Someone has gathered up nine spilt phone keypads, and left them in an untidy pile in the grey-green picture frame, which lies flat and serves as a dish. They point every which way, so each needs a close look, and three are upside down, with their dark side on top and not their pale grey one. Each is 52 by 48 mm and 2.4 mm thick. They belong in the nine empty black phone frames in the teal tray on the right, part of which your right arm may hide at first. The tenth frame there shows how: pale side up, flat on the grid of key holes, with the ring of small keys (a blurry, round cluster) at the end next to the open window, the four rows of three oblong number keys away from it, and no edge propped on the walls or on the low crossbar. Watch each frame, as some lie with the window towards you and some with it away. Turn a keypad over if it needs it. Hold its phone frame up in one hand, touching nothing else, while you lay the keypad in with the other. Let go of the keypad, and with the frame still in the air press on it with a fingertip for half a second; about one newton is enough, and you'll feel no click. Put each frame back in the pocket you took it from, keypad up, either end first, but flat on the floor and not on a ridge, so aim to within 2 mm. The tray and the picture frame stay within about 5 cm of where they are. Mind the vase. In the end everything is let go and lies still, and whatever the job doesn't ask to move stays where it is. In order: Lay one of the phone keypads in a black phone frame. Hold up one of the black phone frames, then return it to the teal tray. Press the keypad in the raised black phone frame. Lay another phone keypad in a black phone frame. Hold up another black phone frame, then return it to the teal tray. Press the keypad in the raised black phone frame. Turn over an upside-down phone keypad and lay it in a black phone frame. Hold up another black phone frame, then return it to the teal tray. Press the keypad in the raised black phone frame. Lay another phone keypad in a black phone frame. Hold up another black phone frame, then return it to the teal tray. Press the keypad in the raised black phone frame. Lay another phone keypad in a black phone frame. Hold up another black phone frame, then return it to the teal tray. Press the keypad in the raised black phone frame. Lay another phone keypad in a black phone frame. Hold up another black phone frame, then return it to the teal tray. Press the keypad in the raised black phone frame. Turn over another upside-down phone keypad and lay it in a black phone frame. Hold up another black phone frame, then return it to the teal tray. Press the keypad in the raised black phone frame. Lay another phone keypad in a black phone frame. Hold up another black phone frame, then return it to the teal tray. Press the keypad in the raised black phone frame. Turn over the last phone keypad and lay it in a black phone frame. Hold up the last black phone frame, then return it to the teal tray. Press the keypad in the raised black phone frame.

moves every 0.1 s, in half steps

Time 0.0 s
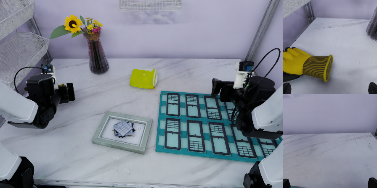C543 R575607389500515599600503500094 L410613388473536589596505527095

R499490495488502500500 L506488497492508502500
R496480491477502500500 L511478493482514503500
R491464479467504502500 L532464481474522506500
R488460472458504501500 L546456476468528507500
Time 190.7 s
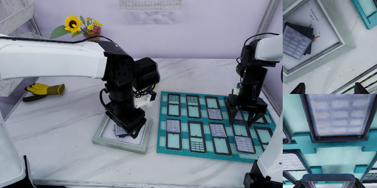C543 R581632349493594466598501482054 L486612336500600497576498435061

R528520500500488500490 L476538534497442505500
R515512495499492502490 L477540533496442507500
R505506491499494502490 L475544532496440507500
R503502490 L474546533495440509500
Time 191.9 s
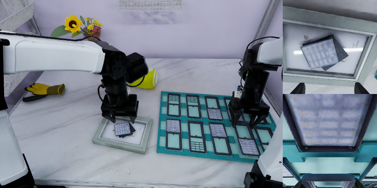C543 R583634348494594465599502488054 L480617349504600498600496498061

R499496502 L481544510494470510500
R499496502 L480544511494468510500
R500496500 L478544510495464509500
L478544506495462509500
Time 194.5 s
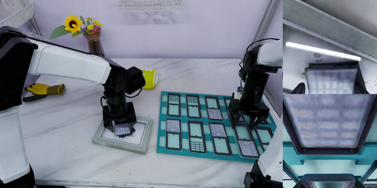C543 R583636348494594466599501488054 L477631351501600496597500524061

R501516505
R501516505
R501518505
R501514503
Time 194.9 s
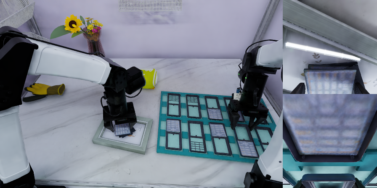C543 R583638348494594466599501488054 L477631351501600496597500524061

R501512503
R500510500
R500508500
R500506500
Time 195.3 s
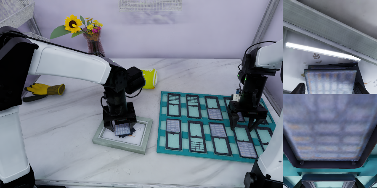C543 R583639349494594466599501488054 L477631351501600496597500523061

hold
hold
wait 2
R500502500498502499517 L500500500500498500487
R499502502498502499517 L500502500500498500487
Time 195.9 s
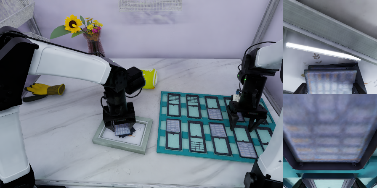C543 R583639348494594466599501488062 L477631351501600496597500523053

R501500503500502500513 L500502500500498500493
R501498503
R501494503
R501492503
R501480503 L500498500500500500506
R501468503 L500494500
R501452503 L500486500
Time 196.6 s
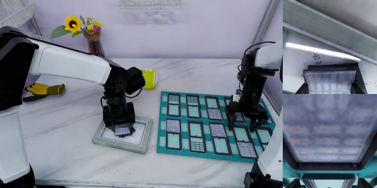C543 R583639348494593465599502488069 L477631351501600496597500523051

R501442503 L500478500
R493442505514500496500 L500468500500510500500
R484446507528500495500 L501458498500522500500
R467454513540500495500 L501444498503534499500
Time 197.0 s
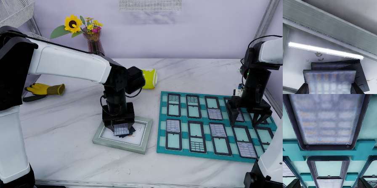C543 R583632349496596471599500487069 L476630351499600495598502519051

R454466520545502494500 L502434497504544498500
R443478534551500495500 L501424491504550498500
R437486545556502495500 L502414489505554496500
R436488551560504495500 L500416488505552496500
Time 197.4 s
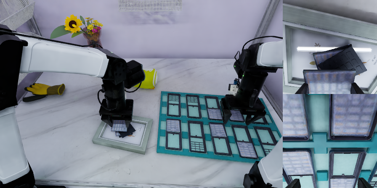C543 R575630351501600491599498489069 L476624350498600494600502499051

R437486558565506496500 L499422486505552496500
R437486561566506497500 L498436483502548497500
R440484565566506497500 L500444484502546497500
R441482567566506497500 L503454490503534495500
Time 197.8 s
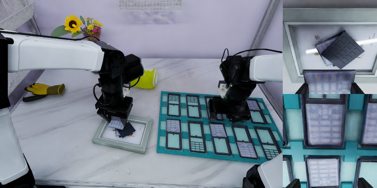C543 R565631354503599516600499491069 L475618349497600494598502479051

R441480570569508496500 L507460492506524494500
R443478571572508495500 L509464496507514492500
R445476572574508496500 L511466497507510492500
R465470565558510499500 L510468499507508492500
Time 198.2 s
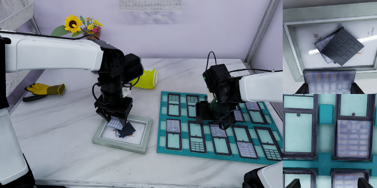C543 R555633359506592539600497492069 L475618348496600494596502473051

R468466564557510501500 L510468499506508494500
R468464564557510501500 L510470499506506494500
R465470554553508500500 L509480501503502495500
R471468546545506503500 L502492501
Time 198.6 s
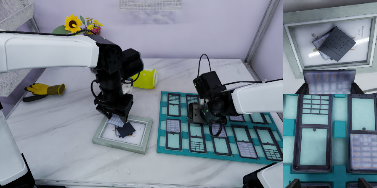C543 R551633364508583555600496491069 L476613348499600496596500471051

R478468547542508503500
R482472540540508502500
R480478535538504501500
R480478535537504503500
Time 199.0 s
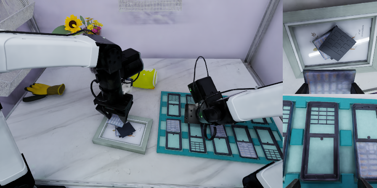C543 R548633366510577564599495490069 L476613348499600496596500471051

R483472534532504505500
R483472534536504505500
R482474531542504503500
R486480524539504504500
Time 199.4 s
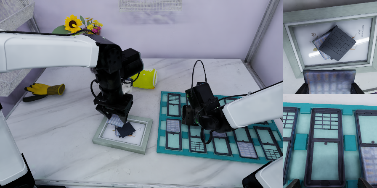C543 R547635368511570570599495490069 L476613348499600496596500471051

R488472525532504505500
R489458531528504507500
R490460526524504507500
R491466520519502506500
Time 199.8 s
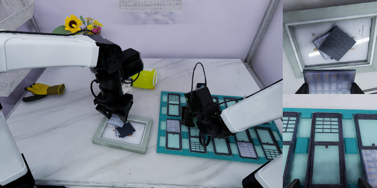C543 R547634369512565575599496488069 L476613348499600496596500471051

R492470518518502505500
R494476515513502505500
R495482509510500503500
R497488505505500503500
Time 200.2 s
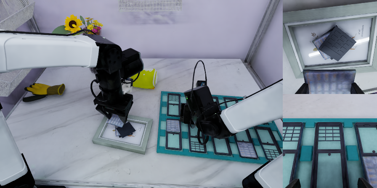C543 R546631371511561578599498487069 L476613348499600496596500471051

R499492502
R500496500
hold
hold
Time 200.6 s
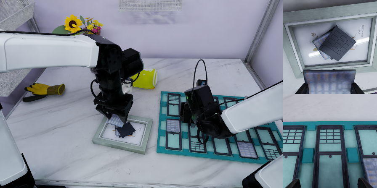C543 R546630371511560579599499487069 L476613348499600496596500471051

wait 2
R501512498
R503520499
R502520501
R501522503
R500518504
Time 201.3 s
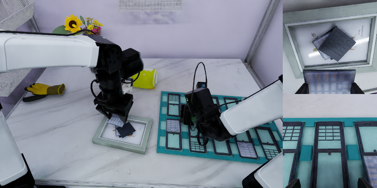C543 R546632371511560579599499487069 L476613348499600496596500471051

R498516503
R499514502
R499512502
R499512502
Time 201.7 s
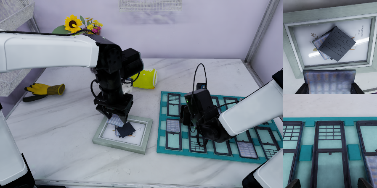C543 R546633371510560580599499487069 L476613348499600496596500471051

R500516500499496502500
R500520500
R502520501
R498518503
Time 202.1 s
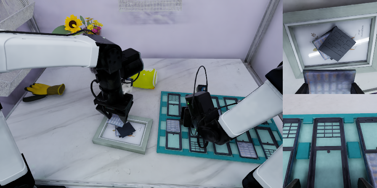C543 R546635371510560580599500487069 L476613348499600496596500471051

R497512505
R496510502
R497508501
R497510501
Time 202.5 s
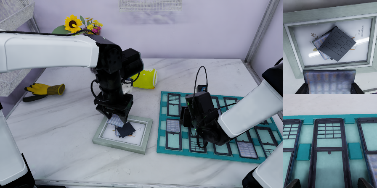C543 R546635372510559580599501487069 L476613348499600496596500471051

R498510499
R498510499
R500510500
R500506500
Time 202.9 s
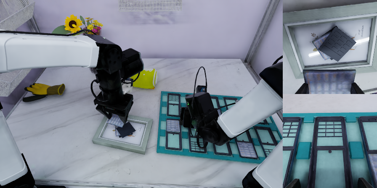C543 R546636371509560580599500489069 L476613348499600496596500471051

hold
hold
hold
R500502500500500500479 L529494489499512502500
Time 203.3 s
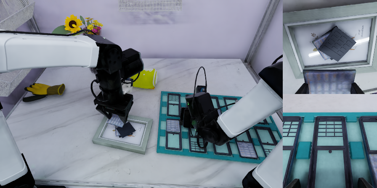C543 R546636372509560580599500489064 L476613348499600496596500470051

R500502500500500500479 L556488479499522502500
R500502500500500500488 L560486477499524502500
R501500498498502499487 L560492468498530503500
R501500498498502499487 L555498465499532506500
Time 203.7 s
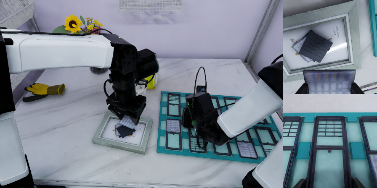C543 R546636372508560580599500489054 L487612345499600497591499459051

R501494498498502499487 L538502474499524506500
R503488499 L517502482499516506500
R503474499 L495498493500506504500
R502462501 L491496499
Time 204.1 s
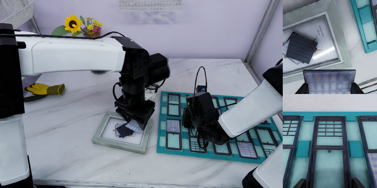C543 R546636371509561579599499489054 L492613342498600496587500451051

R498446503 L493496500
R496436507 L493496500
R490442497502488501490 L493496500
R485452487500476500490 L495496501
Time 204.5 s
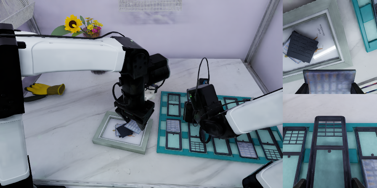C543 R545627371506560580600501491054 L492613342497600496587501451051

R469466466497464498490 L496496502
R458478448496456495490 L499496502
R448492431494450494490 L499496502
R439498421494444494490 L501496503
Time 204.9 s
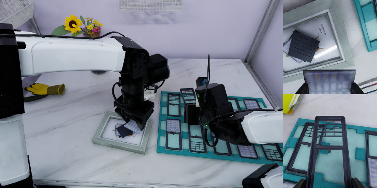C543 R540622364491559580599501511054 L491613342496600496587501450051

R436500419494444494490 L502496501
R435502421496444495490 L502496501
R433504420494444494490
R436506419494444494490
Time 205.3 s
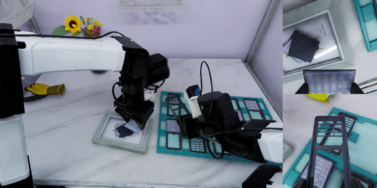C543 R529621351469560574592500538054 L491613342496600496587501450051

R436506419496444495490
R437506420496446495490
R457508443496462495490
R460504449498464496490
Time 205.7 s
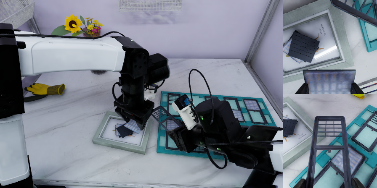C543 R520622340453561564580500559054 L491613342496600496587501450051

R462502453498468499490
R459500451498466499490
R470498464500474500490
R475498472500478500490
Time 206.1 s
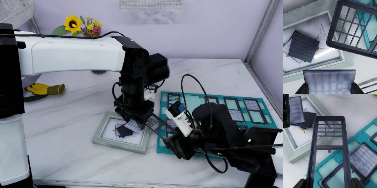C543 R515622334446563556572499570054 L491613342496600496587501450051

R475494476500478500490
R473494475500478500490
R475492479502478501490
R476488482502480504490
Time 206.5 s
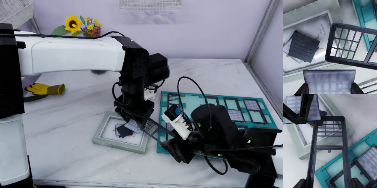C543 R513623331441563551565499576054 L491613342496600496587501450051

R474486485502480504490
R472484489501476503490
R468482491502474504490
R471474495503478506490
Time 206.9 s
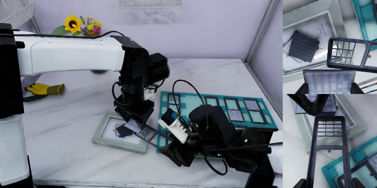C543 R511626328439567543557500582054 L491612342497600496587501450051

R474464501506484510490
R476460505507490511490
R477460508509494512490
R479462509508496509490
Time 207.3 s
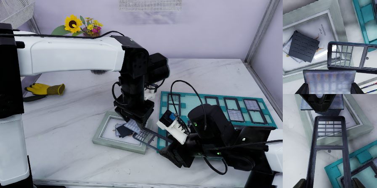C543 R511626327438567540554500584054 L491612342497600496587501450051

R481462510508496509490
R483466509507498508490
R490478506505498507490
R496494500
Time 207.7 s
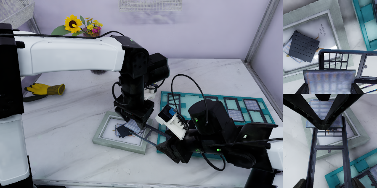C543 R508621328434563542554500584054 L491612342497600496587501450051

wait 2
R503504499
R503506499
R503506499
R501504498
R502506497
R502506497
R503506499
R503506499
R503506499
R503506499
R503506499
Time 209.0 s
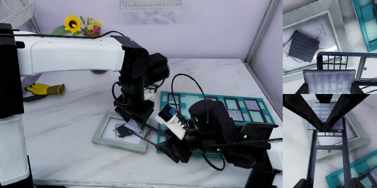C543 R508621328434562542553500585054 L491612342497600496587501450051

R503504499
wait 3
L505508499499500497500
L511512497
L516518496499500495500
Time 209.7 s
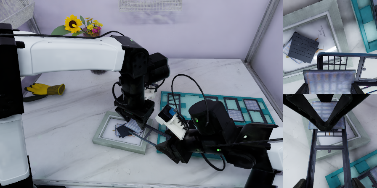C543 R508621328434562542553500585054 L492612342498600497587501450051

L513518494
L512522491
L510526490497502498500
L510530487
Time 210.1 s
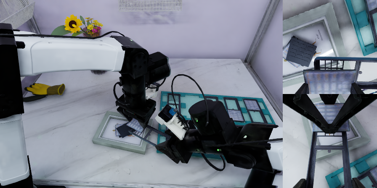C543 R508621328434562542553500585054 L493613343500600498587499450051

L508532486
L510530487496502500500
L508528486
L504528486
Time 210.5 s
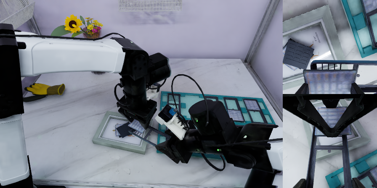C543 R508621328434562542553500585054 L495613343502600498587497450051

L502526485495500504500
L499526486495500504500
L499526486495500504500
L499526486495500504500
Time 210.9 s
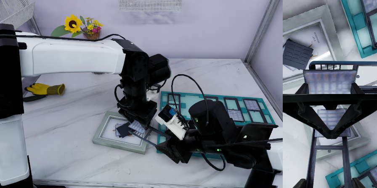C543 R508621328434562542553500585054 L495615342502600498587497450051

L500520488495500504500
L501516494
L501512498
L500510500
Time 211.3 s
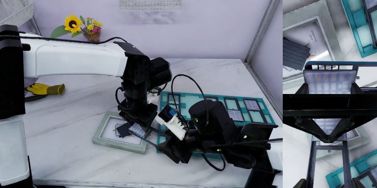C543 R508621328434563542553500585054 L495616341501600496587497450051

L498506499
hold
hold
hold
L500500500500500500514
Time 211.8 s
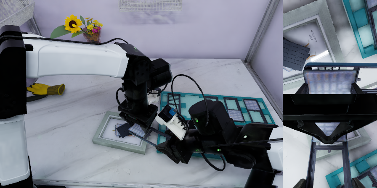C543 R508621328434563541553500585054 L495617341500600496587498450053

L500500500500500500509
hold
hold
hold
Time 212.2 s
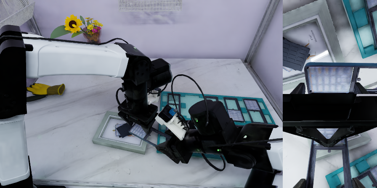C543 R508621328434563541553500585054 L495617341500600496587498450060

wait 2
L497492501
L497486501
L489482507
L482480515
L475482520
L470484524
L473492519
